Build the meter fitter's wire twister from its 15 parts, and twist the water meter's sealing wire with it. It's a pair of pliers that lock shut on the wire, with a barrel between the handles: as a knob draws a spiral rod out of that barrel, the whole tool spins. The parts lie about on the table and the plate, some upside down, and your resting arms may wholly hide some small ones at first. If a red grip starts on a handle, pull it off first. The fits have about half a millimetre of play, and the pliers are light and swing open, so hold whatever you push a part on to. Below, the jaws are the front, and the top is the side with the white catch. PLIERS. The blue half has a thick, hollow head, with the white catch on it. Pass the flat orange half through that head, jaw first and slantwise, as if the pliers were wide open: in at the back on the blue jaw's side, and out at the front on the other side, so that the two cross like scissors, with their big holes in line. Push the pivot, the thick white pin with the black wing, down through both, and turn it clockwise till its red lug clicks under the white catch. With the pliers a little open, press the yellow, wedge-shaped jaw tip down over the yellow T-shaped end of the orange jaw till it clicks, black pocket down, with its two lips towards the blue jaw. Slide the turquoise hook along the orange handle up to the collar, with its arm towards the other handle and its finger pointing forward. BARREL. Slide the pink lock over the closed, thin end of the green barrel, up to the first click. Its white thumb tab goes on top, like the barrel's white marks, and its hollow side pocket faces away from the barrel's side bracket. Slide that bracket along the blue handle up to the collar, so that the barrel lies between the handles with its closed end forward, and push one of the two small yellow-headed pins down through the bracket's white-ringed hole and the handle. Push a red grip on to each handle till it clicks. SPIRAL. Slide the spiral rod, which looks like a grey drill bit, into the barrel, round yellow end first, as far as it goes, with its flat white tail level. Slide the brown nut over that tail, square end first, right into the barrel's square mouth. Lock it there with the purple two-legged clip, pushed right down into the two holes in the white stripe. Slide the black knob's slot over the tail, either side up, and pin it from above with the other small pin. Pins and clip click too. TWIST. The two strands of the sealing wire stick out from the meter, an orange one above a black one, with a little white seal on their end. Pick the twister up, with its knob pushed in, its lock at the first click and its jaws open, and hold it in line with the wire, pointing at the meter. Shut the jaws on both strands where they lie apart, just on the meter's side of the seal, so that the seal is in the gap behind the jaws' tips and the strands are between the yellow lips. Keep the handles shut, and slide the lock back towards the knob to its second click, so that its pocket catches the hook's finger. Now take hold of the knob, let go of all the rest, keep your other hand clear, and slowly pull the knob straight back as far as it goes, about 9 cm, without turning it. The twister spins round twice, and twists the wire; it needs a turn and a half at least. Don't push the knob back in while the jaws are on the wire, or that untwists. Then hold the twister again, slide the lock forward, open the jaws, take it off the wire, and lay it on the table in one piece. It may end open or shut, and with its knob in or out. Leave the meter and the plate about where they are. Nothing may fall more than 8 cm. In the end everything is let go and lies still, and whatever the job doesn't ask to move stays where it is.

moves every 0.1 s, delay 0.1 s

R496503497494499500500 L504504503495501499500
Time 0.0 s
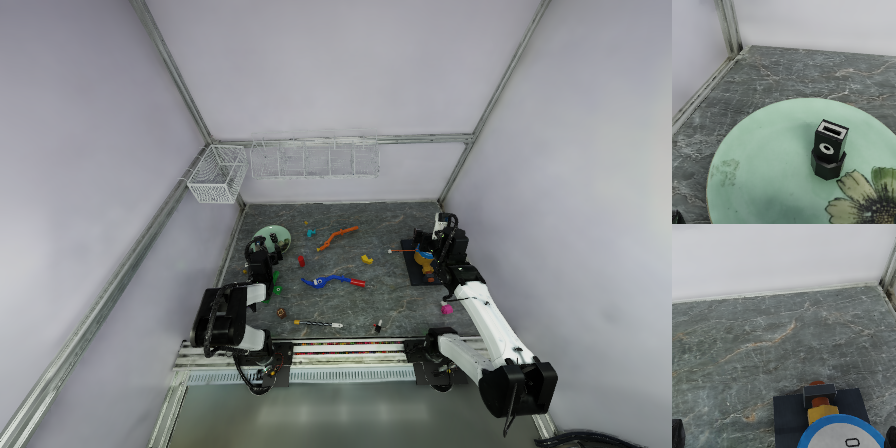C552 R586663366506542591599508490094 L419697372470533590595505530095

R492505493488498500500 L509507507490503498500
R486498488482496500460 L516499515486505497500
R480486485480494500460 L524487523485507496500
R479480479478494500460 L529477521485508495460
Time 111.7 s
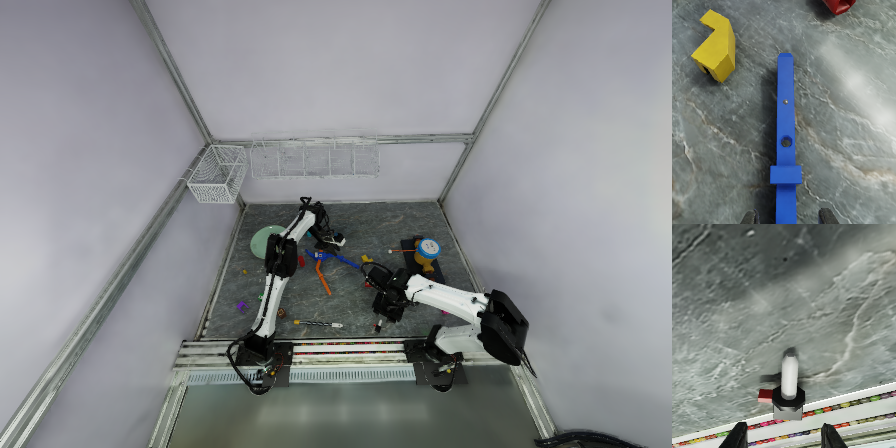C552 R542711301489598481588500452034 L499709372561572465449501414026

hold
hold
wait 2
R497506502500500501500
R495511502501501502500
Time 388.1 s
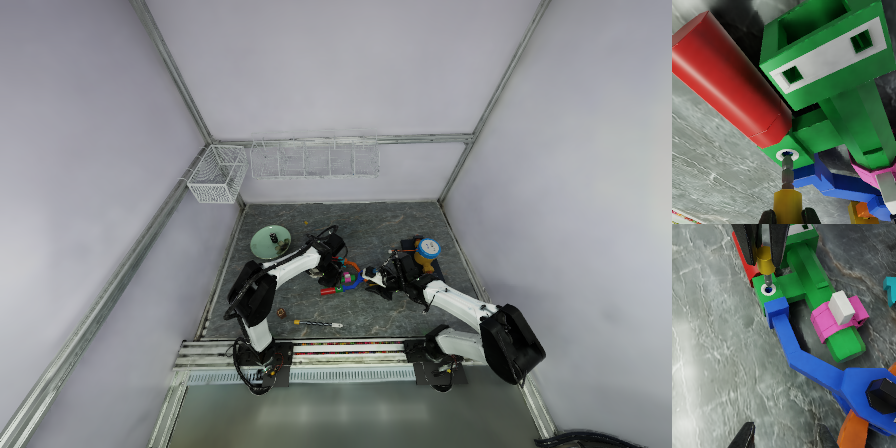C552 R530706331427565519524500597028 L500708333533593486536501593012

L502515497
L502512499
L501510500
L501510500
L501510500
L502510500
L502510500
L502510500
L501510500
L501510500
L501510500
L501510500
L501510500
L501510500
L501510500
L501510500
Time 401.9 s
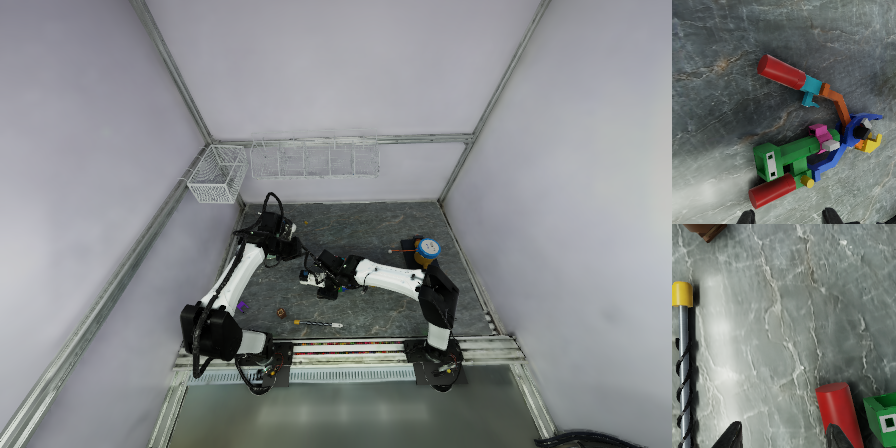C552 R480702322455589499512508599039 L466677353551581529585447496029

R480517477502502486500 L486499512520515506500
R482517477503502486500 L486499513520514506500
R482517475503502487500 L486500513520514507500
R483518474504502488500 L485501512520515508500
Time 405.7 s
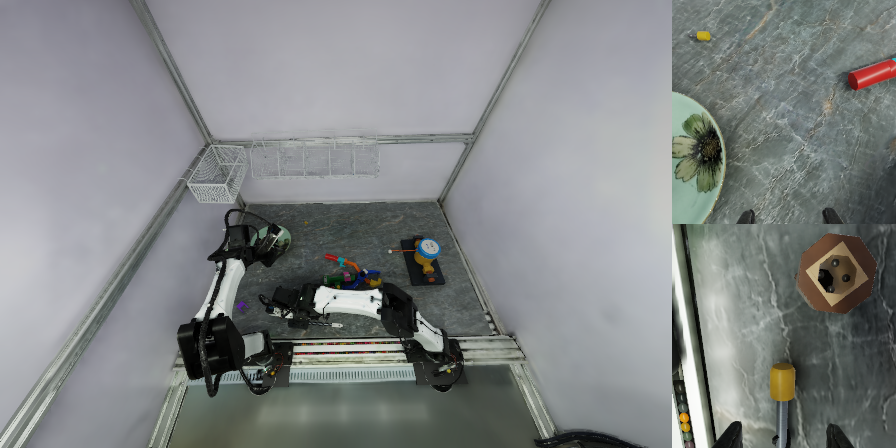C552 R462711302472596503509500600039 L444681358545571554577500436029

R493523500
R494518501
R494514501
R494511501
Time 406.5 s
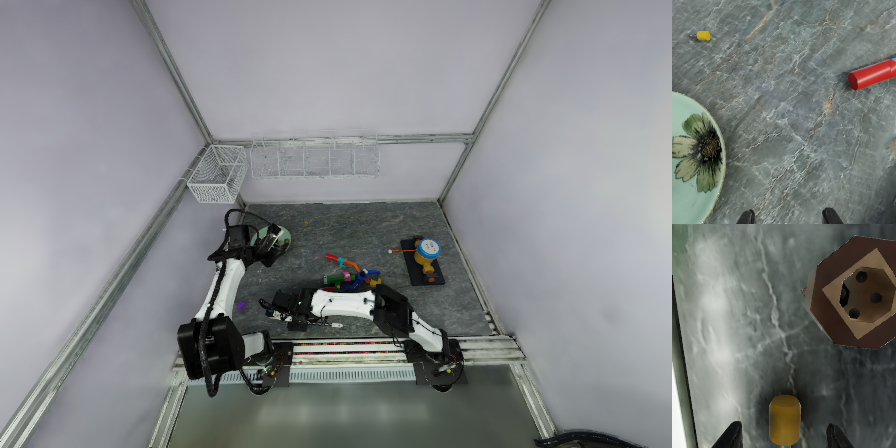C552 R461718301472596503508499600039 L444681358545571554577500436029

R497511501
R497507501
R497505501
R497504501
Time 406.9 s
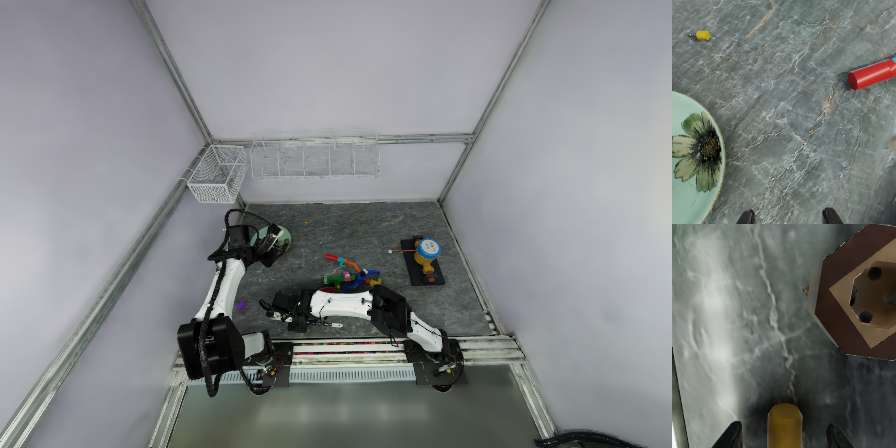C552 R460720301473596503508499600039 L444681358545571554577499436029

R498504501
R498504501
R498504501
R499503501
hold
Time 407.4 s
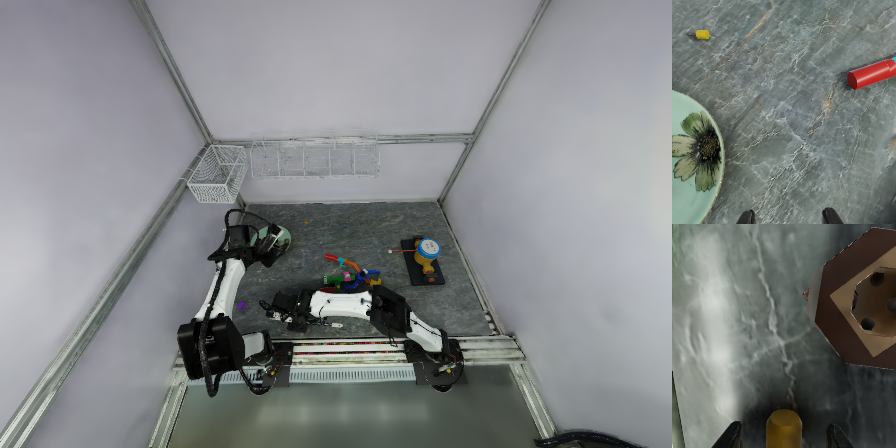C552 R460721302473596503508499600039 L444681358545571554577499436029

hold
hold
hold
R499499500500500500460 L502500508501496497500
R499499500500500500460 L505500515501491493500
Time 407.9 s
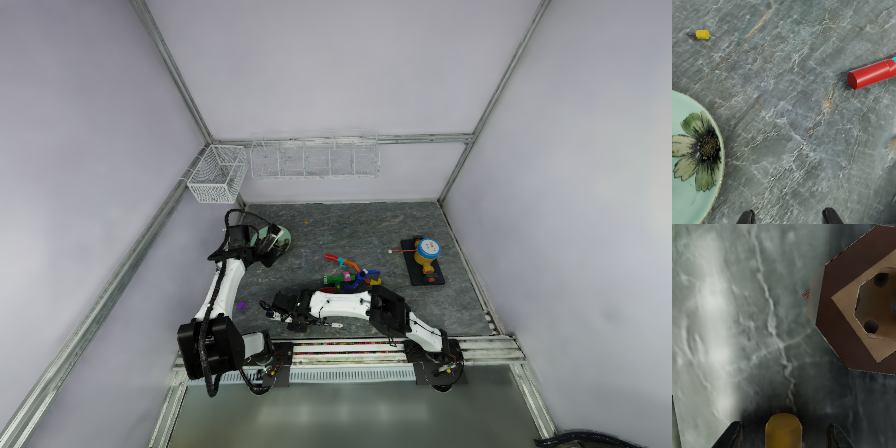C552 R460721302473596503508499600017 L444681358545571554578499437029

R503490499500500499482 L512501523501487487500
R506481499499500497485 L518503529501484483500
R510467499499500497485 L520504529501484482500
R512454499499501497485 L519504529501484482500
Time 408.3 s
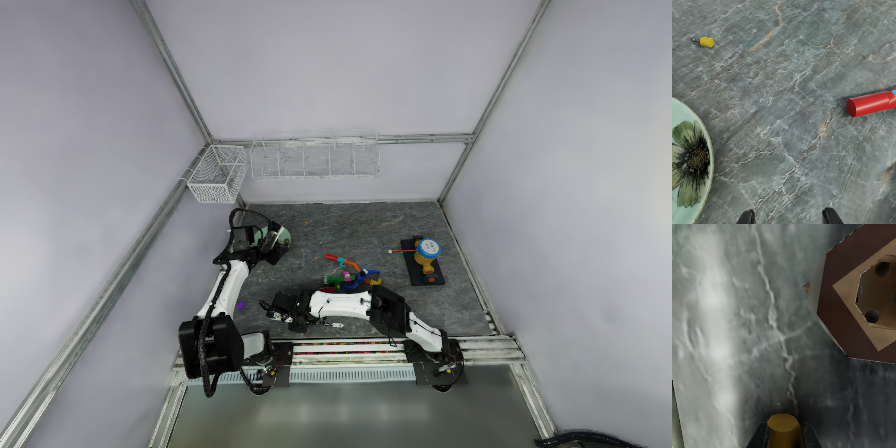C552 R461719301475597503508500600015 L449682363548565559584486447029

R514455498 L514502525501486485500
R525453498499503498490 L514499524502487486513
R534451498498504498490 L514498522502488485513
R539450498498505498490 L515500520501489486507
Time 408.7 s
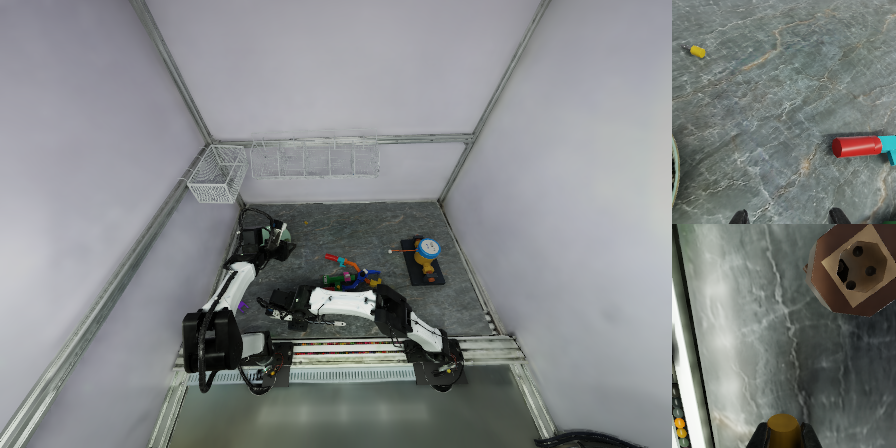C552 R465711301478598502509500600015 L454683367551558564586472458042

R544454498498506497490 L515500518501490485500
R547462497497506496490 L516499517501490485500
R551468497496507494490 L516498516501491485500
R538476499497506496490 L511497514502493490500
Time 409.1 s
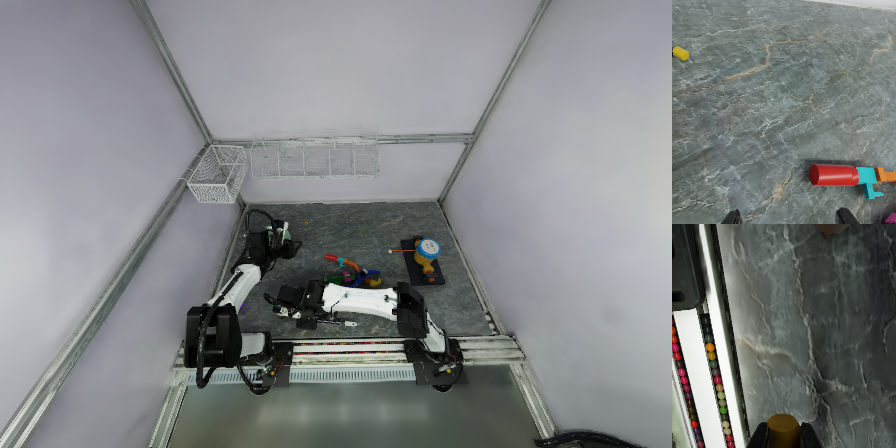C552 R476700299481598501513502599015 L459685369554552566584457465042

R539476500497506496490 L511496513502493489500
R542476499497507497490 L512496511501493488500
R550474499497508496490 L516498510501493486500
R553471499496509497490 L517497510500493485500
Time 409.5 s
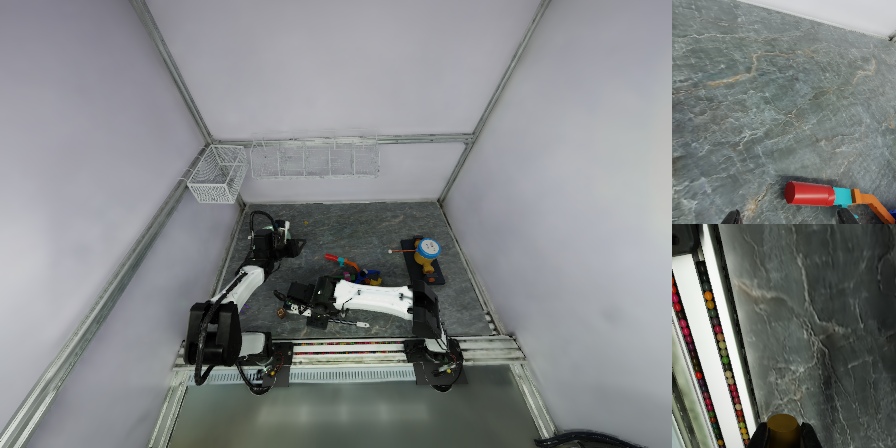C552 R486696299485599500519503598015 L463684370557547568579447471042

R553471498496510498490 L517496509500493484500
R554475497495510497490 L517494509501493484500
R554480496495512497490 L517493507501493483500
R554483496494513498490 L517492506500494482500
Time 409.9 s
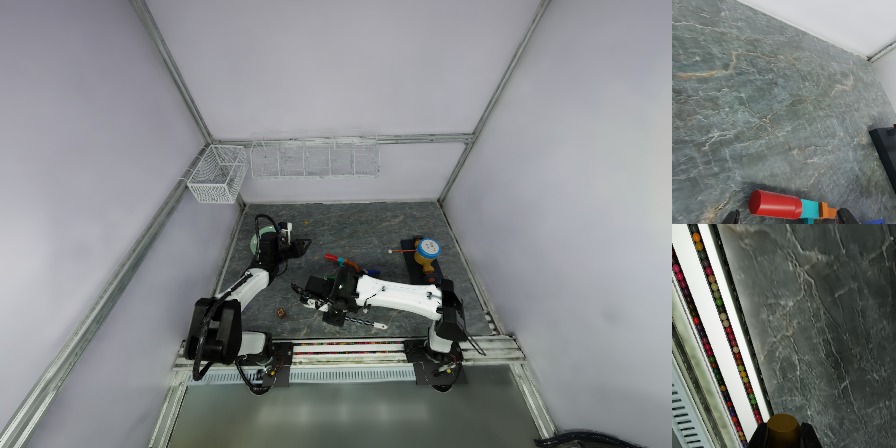C552 R500689300486599500528504596015 L469685370560540569571433477042

R552485495494514499490 L516491506500494483500
R552487497494517501490 L517489505500495481500
R551490497494519503490 L519489503500495480500
R541493497494516503490 L515490503500496483500
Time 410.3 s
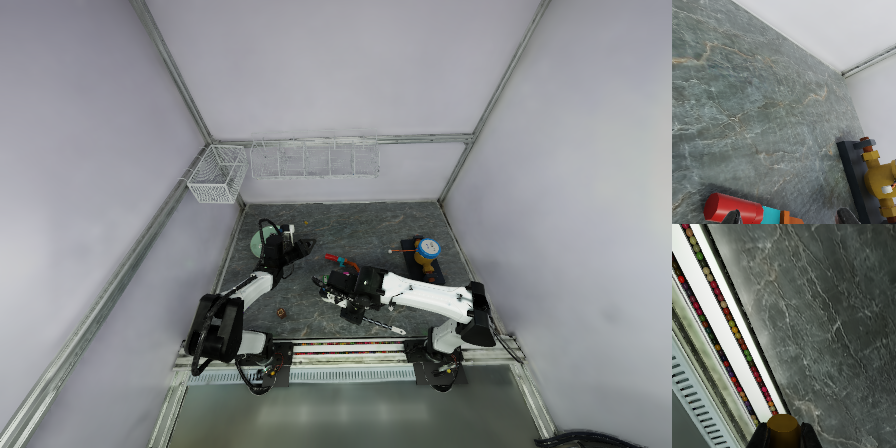C552 R515686300486599500542507591015 L474684369565533569559421483042

R534496500494518505490 L516488501500496481500
R528499502494520507490 L517486499499496479500
R525504506494523509490 L520486494498497476500
R519502509496524512490 L520485492497498475500
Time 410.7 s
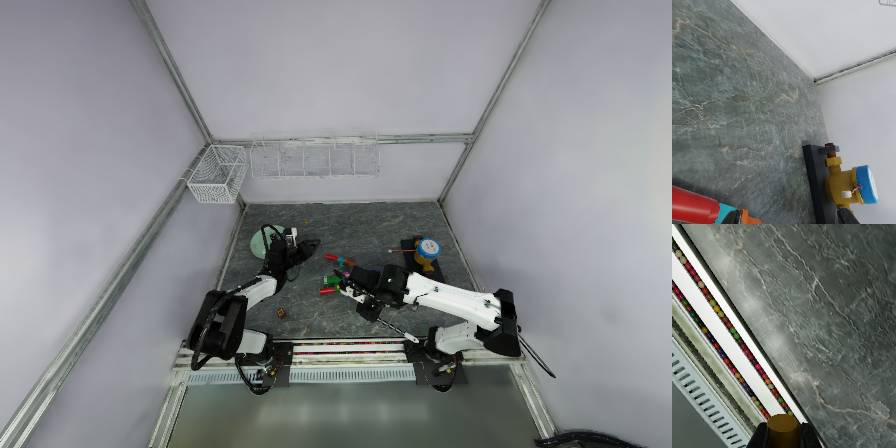C552 R526687302481598500559512580015 L480684367569524568543410489042

R509501512497523515490 L519482492496498474500
R504502514498523516490 L518479491496499474500
R499502517498523517490 L517478489496500473500
R497501520498522518490 L515479487496500473500
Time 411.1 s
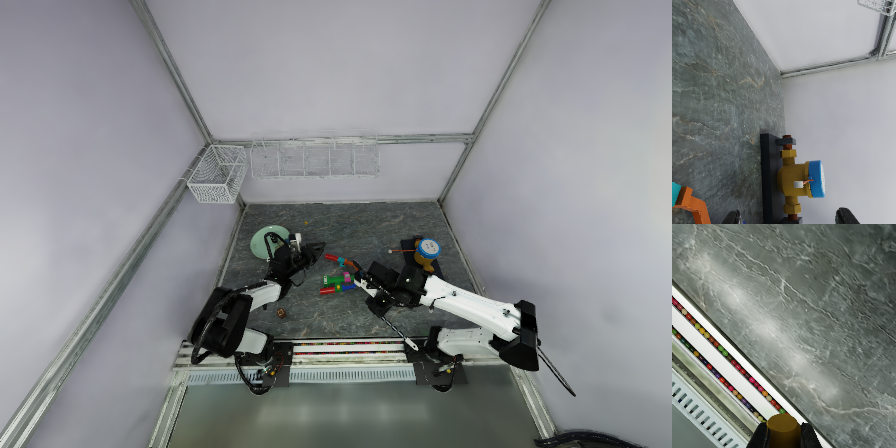C552 R531689306471595505574520564015 L486682362574513566520402497042

R494499522499522519490 L514479485495501473500
R493497524500521520490 L513477484495502474500
R492495524501521521490 L512475483495503474500
R492493526501521522490 L510475481494503474500
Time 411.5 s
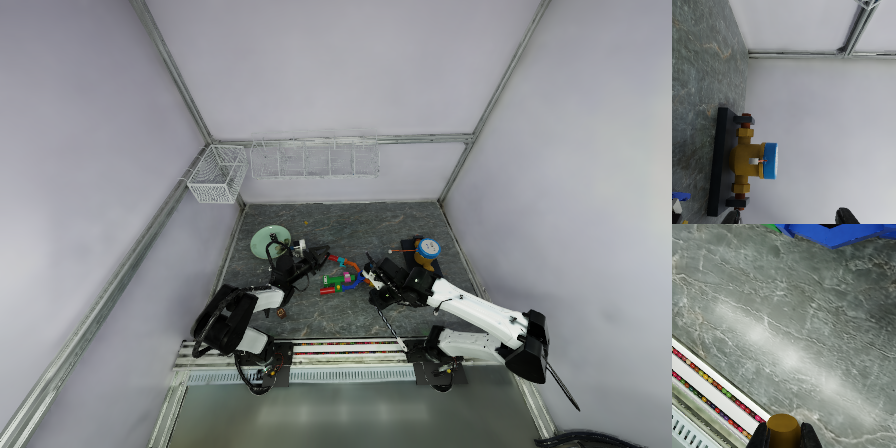C552 R532692313460591513584531545015 L491679356579502562497400507042

R493491528502520522490 L509478480493504474500
R493490530503520523490 L508479480493504475500
R494488530504519523490 L511481489495503480500
R494486531505518524490 L515482497497501484500
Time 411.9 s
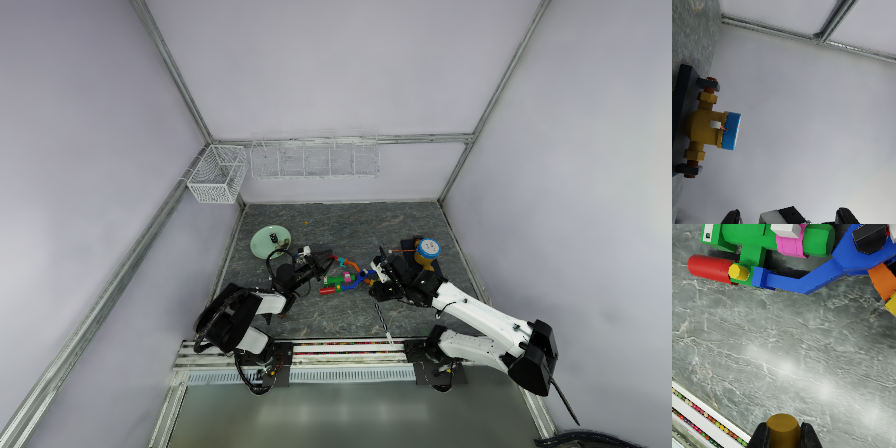C552 R532693321450583524586544526015 L495677349582492557478404519042

R495482532506518525490 L517483506500499489500
R497480533506518525490 L518483513502498493500
R498477533507517526490 L511481514505497494500
R500475534508516526490 L505483510505497495500
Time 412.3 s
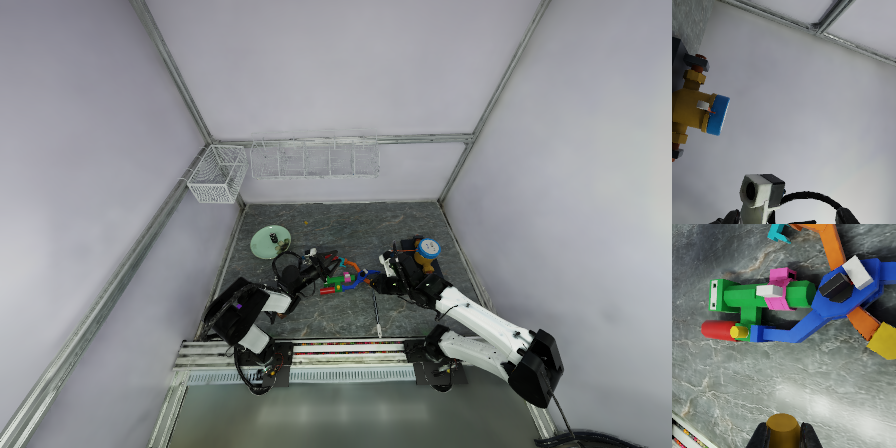C552 R534693330443573537581558510015 L501675350583489555472407523042

R502472534510516526490 L501489506504497496500
R504469533511515526490 L501488505504497497500
R506465533512515526490 L501489505505497497500
R508462533513514527490 L501489505505497497500
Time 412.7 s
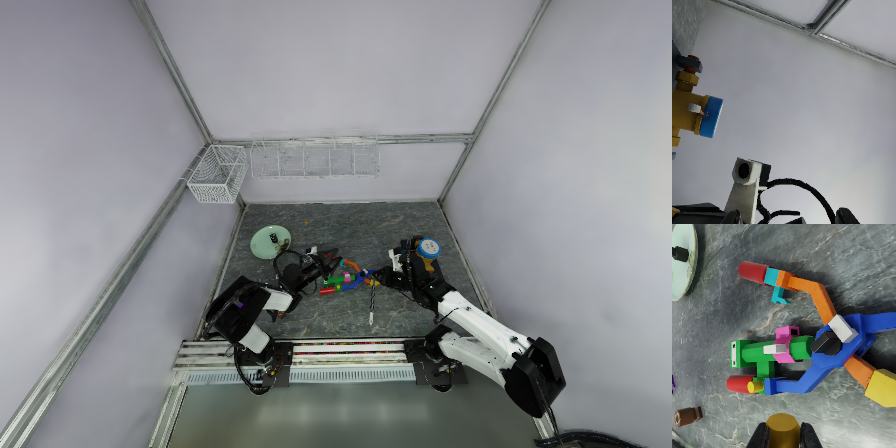C552 R538692339439560552569572498015 L501675350582489556472407523042

R510459532515513527490 L501489504504498497500
R513456530516513526490 L501491503504499498500
R515452528517512526490 L500493501503499499500
R517448528519511526490 L500497500
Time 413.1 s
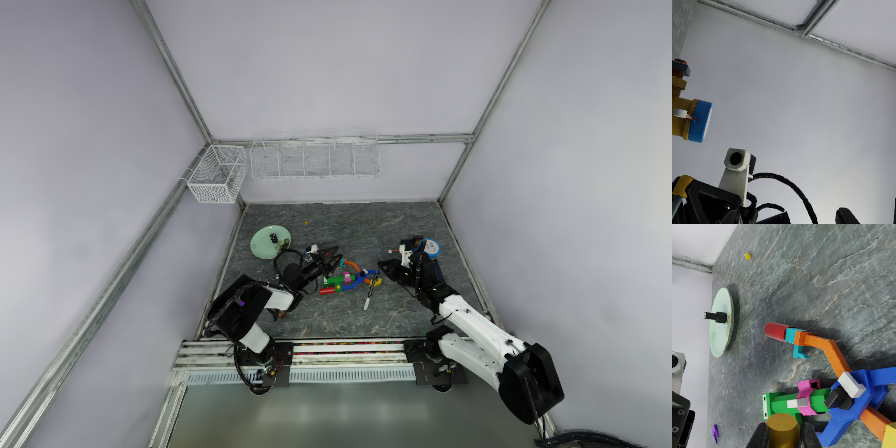C552 R543687348439544566552585492015 L501672351581485557469407519042

R520444526520510526490
R521442525521509526490
R513450516518505519490
R511450516518503518490
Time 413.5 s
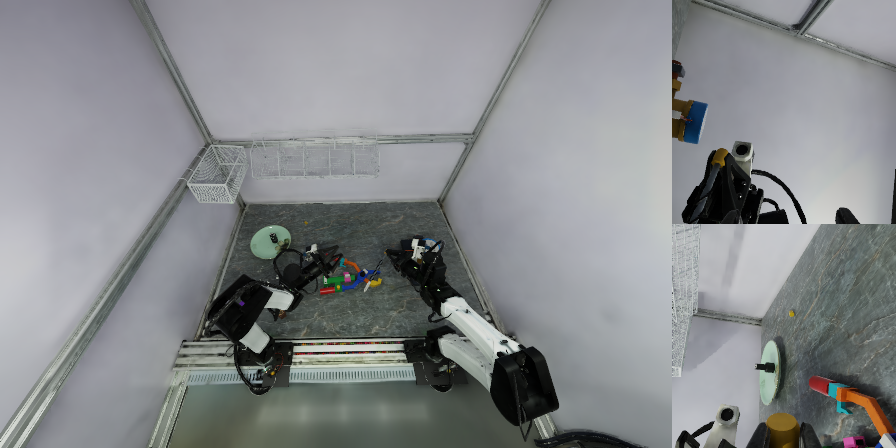C552 R551678356443523579532595495015 L501672351581484557469407518042

R512448517518503518490
R513452517516503517490
R507451522516500516490
R501447526516498516490
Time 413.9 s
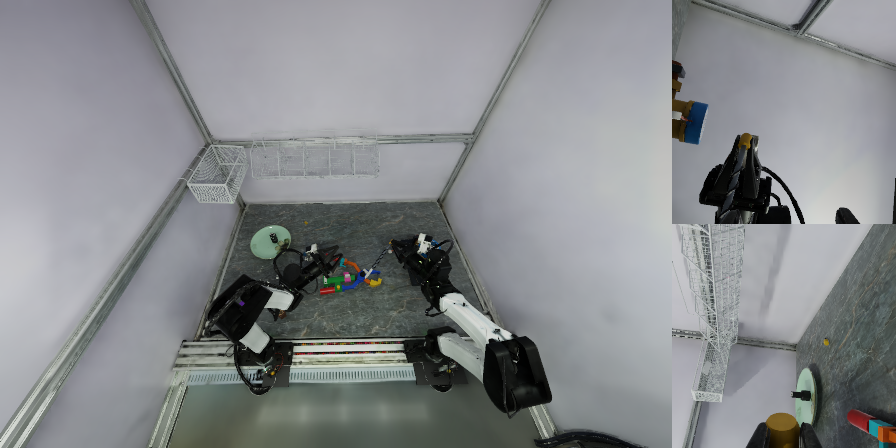C552 R554672362445511583518598499015 L501672351581484557469407518042

R499445528516497515490
R492447531516495514490
R485452531515493512490
R480461532512492511490
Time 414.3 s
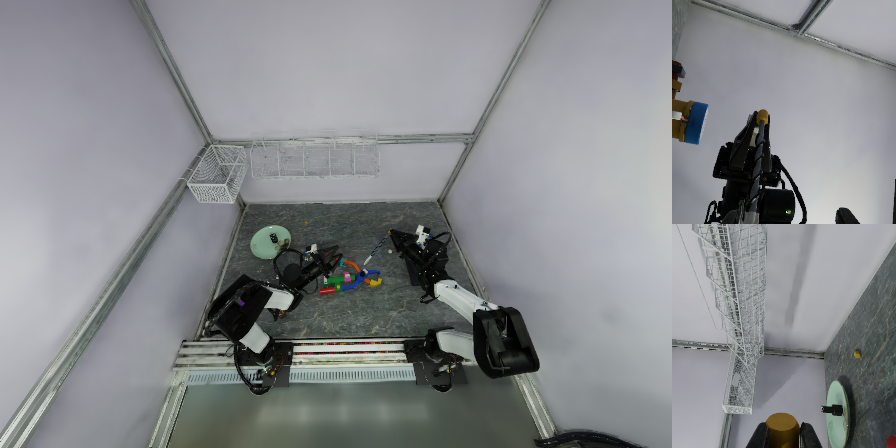C552 R552668374442503582506600501015 L501672351581484557469407518042

R474470528510491509490
R468474524509490508490
R465479522508489507490
R476477513509492506490
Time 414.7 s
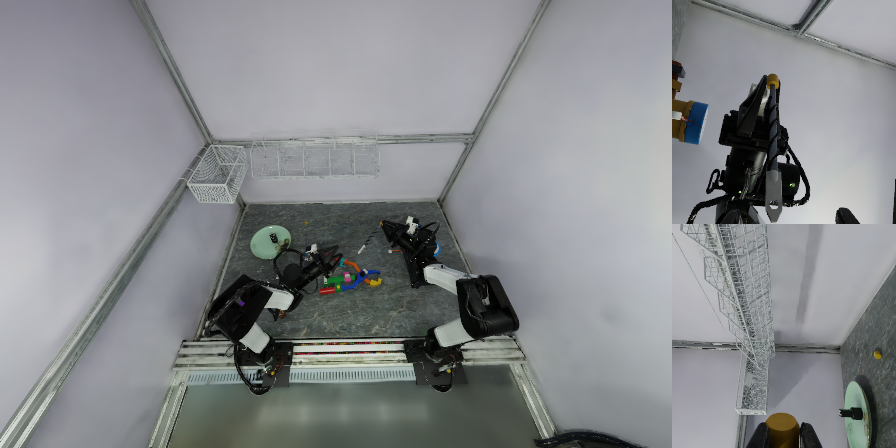C552 R544670384436501577499600498015 L501672351581484557469407518042

R477480510508493505490
R476481508508493504490
R473483510508492504490
R475486509508493504490
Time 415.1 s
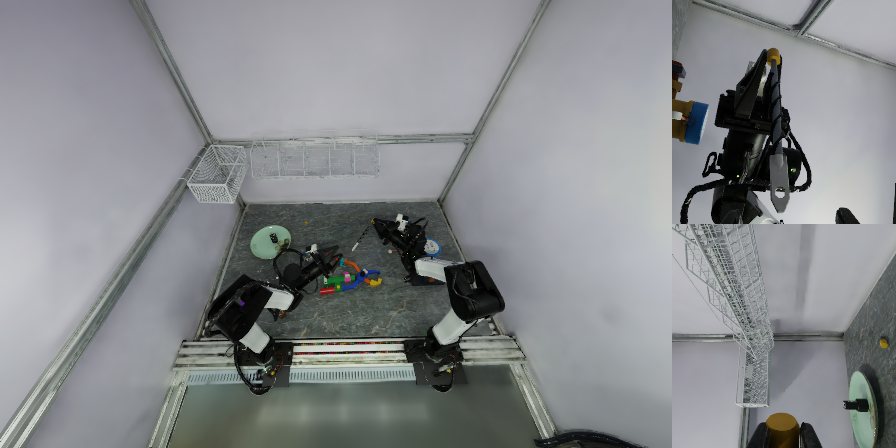C552 R536673388431501573497600495015 L501672351581484557469407518042

R482483506508494504490
R485481505508495504490
R487477503509496503490
R488477503509496503490
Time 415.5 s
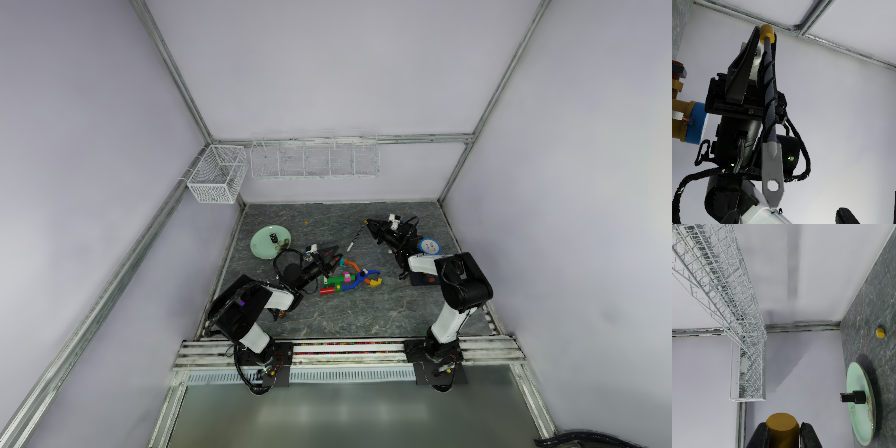C552 R532677390429503570496600492015 L501672351581485557469407518042

R489479502509496503490
R490480502509497503490
R490481502509497503490
R489479502509497503490
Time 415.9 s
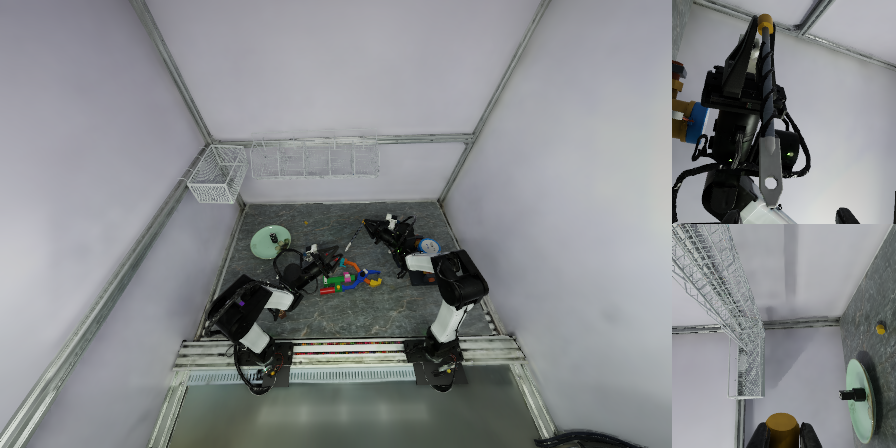C552 R529679391427503569496600491015 L501672351581485557469407518042

R492477502509497503490
R495475502509498503490
R497474501510498503490
R497475501510498503490
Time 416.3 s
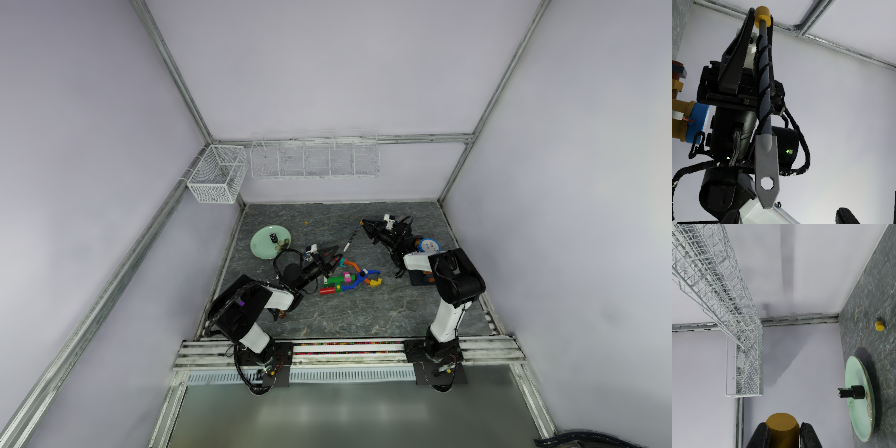C552 R528679391427503568496600491015 L501672351581485557469407518042

R497475500509498503490
R497475500509498503490
R498477500508499502490
R498483499507499502490
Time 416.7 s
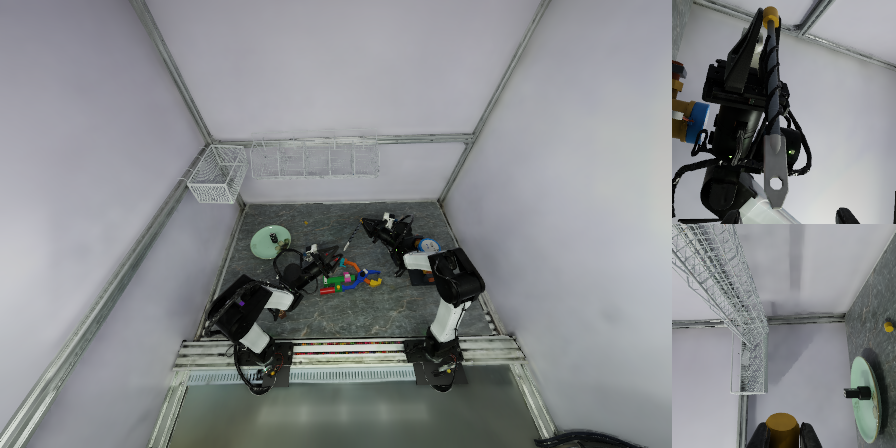C552 R527676392426499567494600496015 L501672351581485557469407518042

R499490499504499501490
R499494498
R500497499
hold
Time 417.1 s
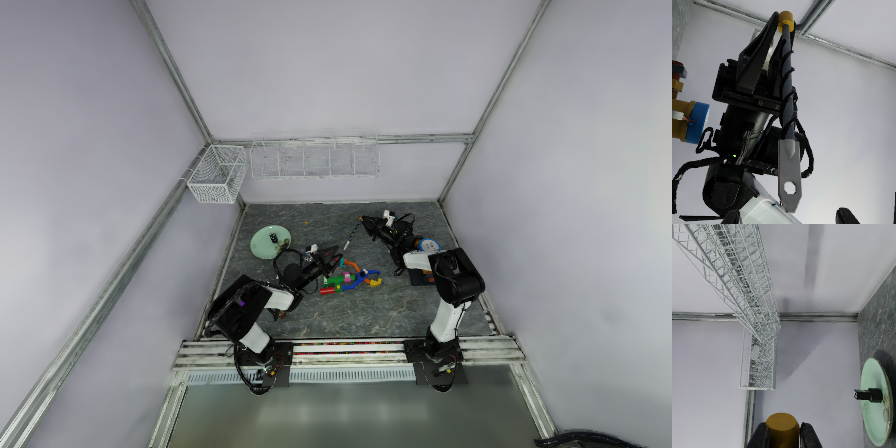C552 R527673392425495566493600499015 L501672351581485557469407518042

hold
L504500503
L507499505500501500500
L512498509
L515497513
L516497514
L514500513
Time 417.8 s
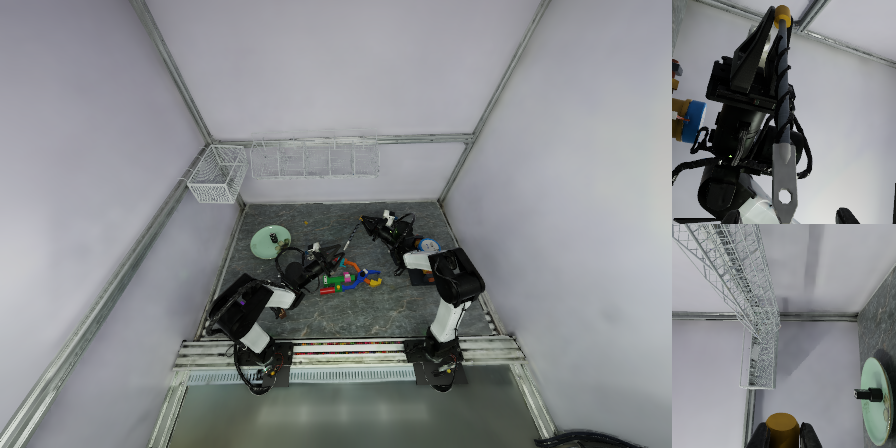C552 R527673392425495566493600499015 L504671353581484556469407518042

L512501512
L512501512499500501500
L511501512
L511501511
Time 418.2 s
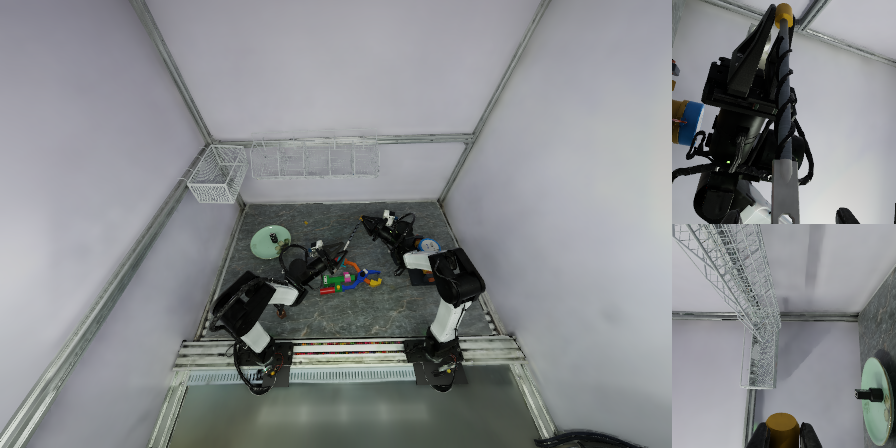C552 R527673392425495566493600500015 L506670355582484555469407519042

L511501511500500500500
L510502509
L507502508
L505500506
